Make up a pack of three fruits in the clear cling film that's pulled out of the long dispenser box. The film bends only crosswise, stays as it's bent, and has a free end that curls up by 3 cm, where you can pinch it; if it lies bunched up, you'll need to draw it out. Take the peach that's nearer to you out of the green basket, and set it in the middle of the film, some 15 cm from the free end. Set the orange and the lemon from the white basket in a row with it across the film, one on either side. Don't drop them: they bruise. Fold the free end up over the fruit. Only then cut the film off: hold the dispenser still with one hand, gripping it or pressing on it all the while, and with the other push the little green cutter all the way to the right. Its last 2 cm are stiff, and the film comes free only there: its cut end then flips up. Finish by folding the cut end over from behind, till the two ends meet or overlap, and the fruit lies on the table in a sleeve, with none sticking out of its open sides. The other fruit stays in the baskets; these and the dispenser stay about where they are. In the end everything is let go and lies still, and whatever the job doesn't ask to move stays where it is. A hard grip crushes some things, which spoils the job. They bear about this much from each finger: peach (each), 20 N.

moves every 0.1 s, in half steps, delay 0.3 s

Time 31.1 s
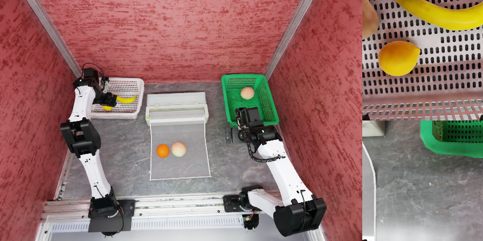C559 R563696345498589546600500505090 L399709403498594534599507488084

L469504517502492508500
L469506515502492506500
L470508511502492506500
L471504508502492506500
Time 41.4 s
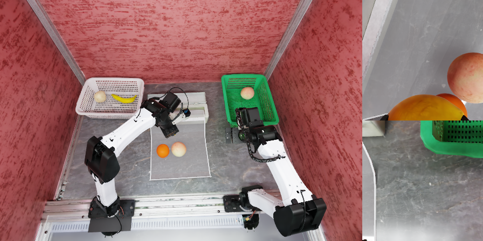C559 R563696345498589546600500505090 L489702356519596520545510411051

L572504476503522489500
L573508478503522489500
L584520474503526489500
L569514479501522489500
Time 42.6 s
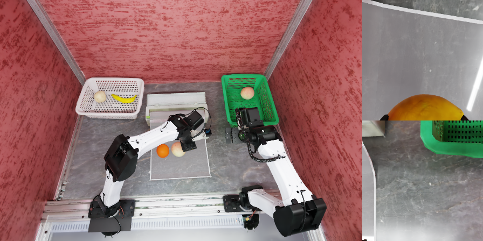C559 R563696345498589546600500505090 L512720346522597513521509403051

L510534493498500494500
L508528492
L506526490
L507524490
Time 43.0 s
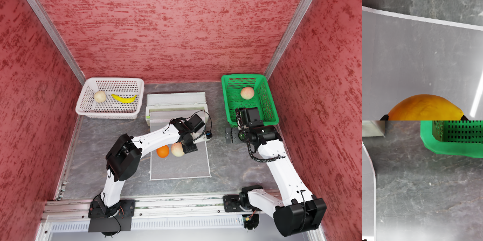C559 R563696345498589546600500505090 L514726346524596515521510403051

L507522490
L507522490
L506516492
L506510492
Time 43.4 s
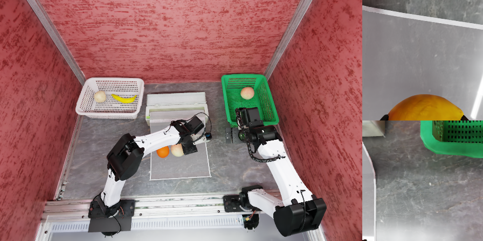C559 R563696345498589546600500505090 L514730346524596515520510403051

L508504492
L508500492
L506500492
L507498494
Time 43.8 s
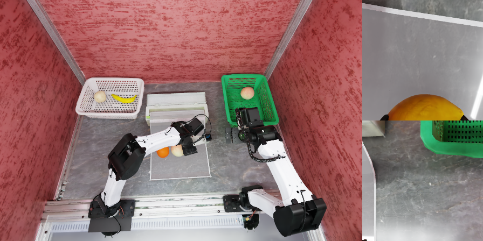C559 R563696345498589546600500505090 L513731346524596514520510403051

L507496494
L507494494
L505494495
L503494495
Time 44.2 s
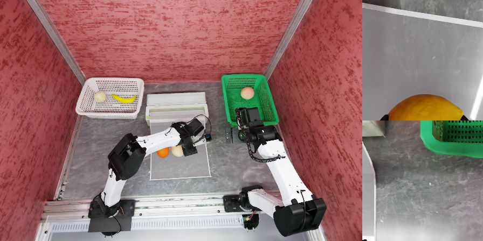C559 R563696345498589546600500505090 L514732345524596514521509403051

L501494498
L501494498
L499494498
L499494498
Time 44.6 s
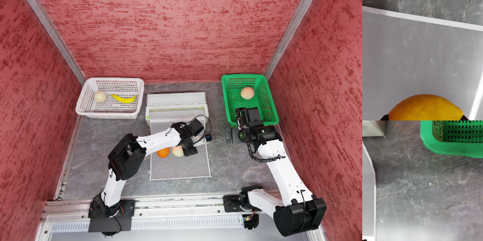C559 R563696345498589546600500505090 L514732345526596514521508403051

L500494500
L500494500
L498494501
L498494501
L498494501
L498496501
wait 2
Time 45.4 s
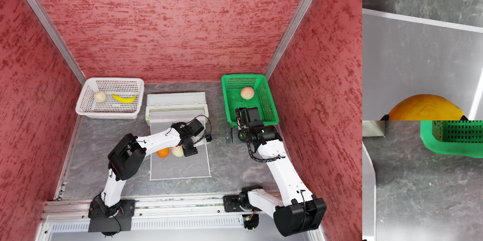C559 R563696345498589546600500505090 L514732345526596513521508402050

hold
hold
L499500502500500500526
L499500502500500500526
L499500502500500500515
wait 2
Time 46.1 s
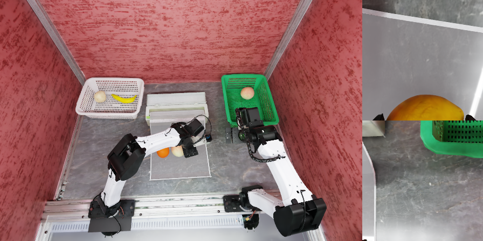C559 R563696345498589546600500505090 L514732344526596513521508402075

hold
L495468497
L490438494
L479408469499502498495
L471392450500506494495
L466418431498508492490
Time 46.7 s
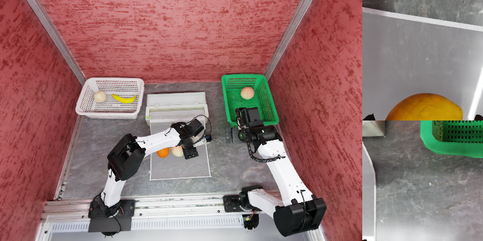C559 R563696345498589546600500505090 L514731344525596513521507402076

L463460413493512496490
L462502409488514501491
L465526412488514501490
L468530415491512498490
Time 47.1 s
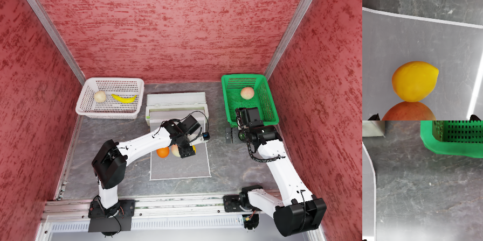C559 R563696345498589546600500505090 L509714337531594514519509402066

L476526422494512493491
L486530429497512488490
L493538438496510487490
L495544445496510487491
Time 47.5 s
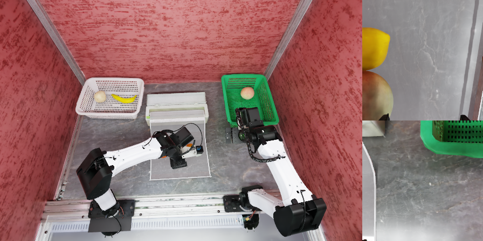C559 R563696345498589546600500505090 L500718320529596505511502401050

L505530465497506488495
L514528484499502490500
L519528495501500489500
L515536494500500492500
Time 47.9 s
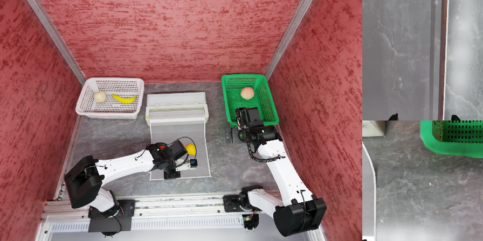C559 R563696345498589546600500505090 L495725309531595501505499400037

L513536494
L515530496
L516526498
L512528497
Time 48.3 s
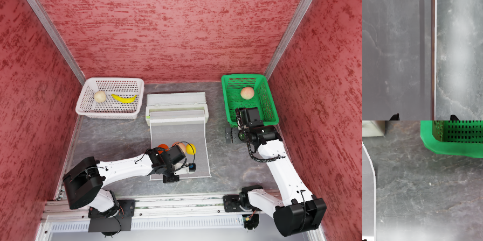C559 R563696345498589546600500505090 L495728308533594501504499400037

L509530495
L507534496
L507534494
L507530496499500502495
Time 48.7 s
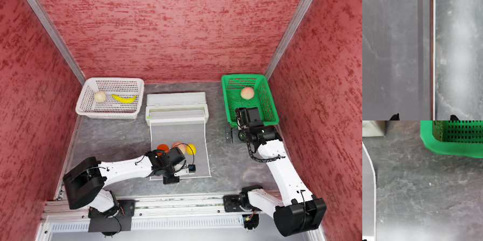C559 R563696345498589546600500505090 L496731308536593502504500400037

L507524496499500502495
L508520498499500502490
L504520499497498503490
L504520499497498503490
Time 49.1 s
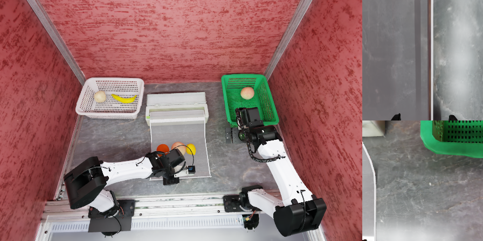C559 R563696345498589546600500505090 L496732307536593502504500400034

L502516499499498502490
L504508499498500501490
L502502499500500500491
L500502500500500500493
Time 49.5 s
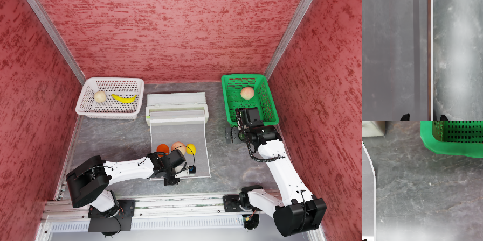C559 R563696345498589546600500505090 L496734307535594501504499400017

L500500500500500500495
L500500500500500500495
hold
hold
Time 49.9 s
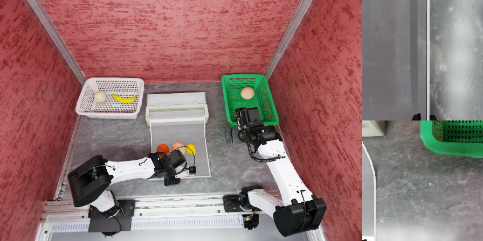C559 R563696345498589546600500505090 L496735307535593501504499400002

hold
hold
L500500500500500500505
hold
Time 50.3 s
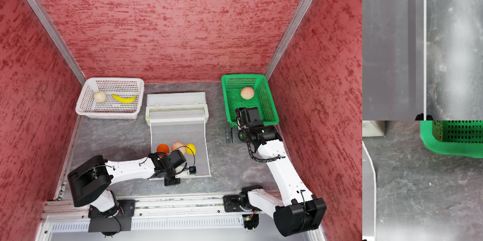C559 R563696345498589546600500505090 L496735307535593501505499400000

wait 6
L498470509
L498438515
L498406532
L500380544
L492380560
L490388567
L489410572
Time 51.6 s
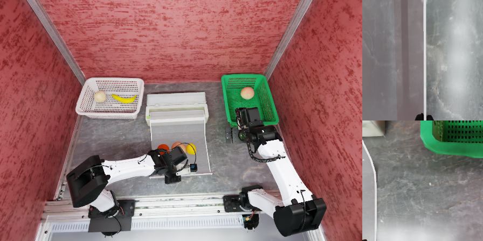C559 R563696345498589546600500505090 L497726311535594501506499400000

L491432571496506499500
L491460557494506502500
L492476560494506500500
L492484560496506499500
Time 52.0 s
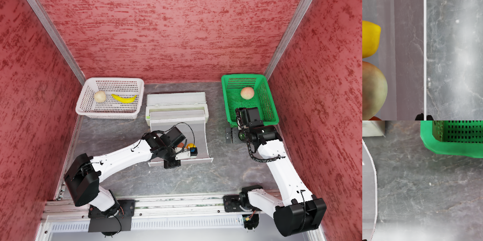C559 R563696345498589546600500505090 L497712322536593504506502400000

L492488562
L495490541
L498496530
L498502523
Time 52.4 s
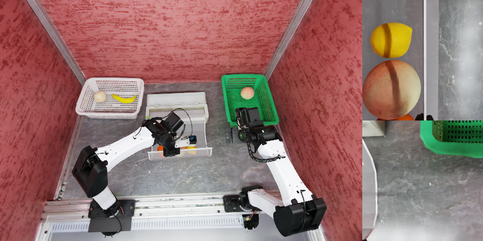C559 R563696345498589546600500505091 L496710335535594502506500400000

L499508525
L499508525
L500504523
L500500523
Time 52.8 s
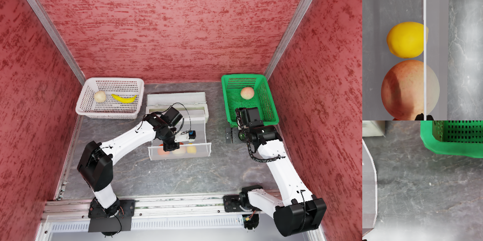C559 R563696345498589546600500505091 L496711339535594501506499400000

L500500523
L500500523
L501500525
L502496520
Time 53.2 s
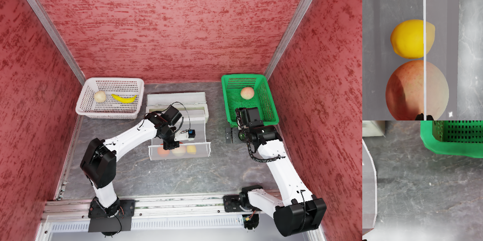C559 R563696345498589546600500505091 L496714341535594500505498400000

L500494515
L501490510
L500490508
L500490508
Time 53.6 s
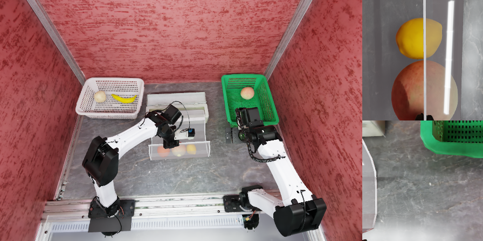C559 R563696345498589546600500505091 L495715343535594500505498400000

L500490508
L500490508
L501492504
L502496501
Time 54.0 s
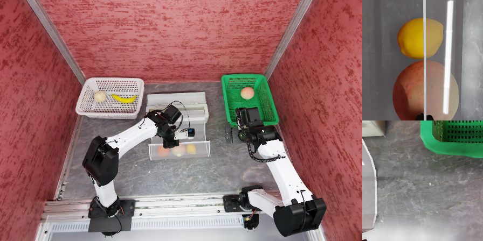C559 R563696345498589546600500505091 L495715344535594500505498400000

hold
hold
hold
hold
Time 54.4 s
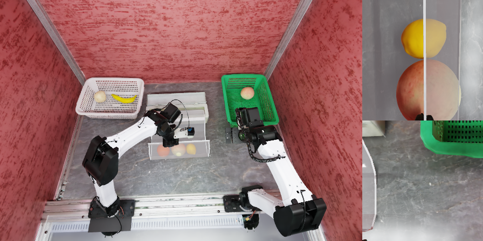C559 R563696345498589546600500505091 L495714344535594500504499400000

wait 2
L502500499499500498514
L502498499500500500514
L502500499500498500510
hold
L496504499
L496504499
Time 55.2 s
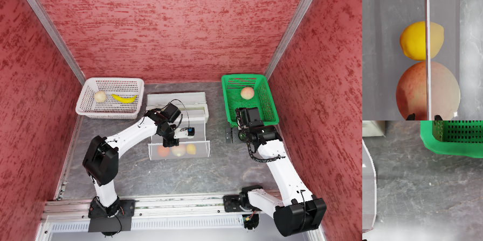C559 R563696345498589546600500505091 L496714344537593500503499400014

R479502506502500501500 L495496504
R458504512507500502500 L495488505
R439506519511500503495 L495488518
R432512525513504503495 L494492531
R431516529513508503495 L490510538
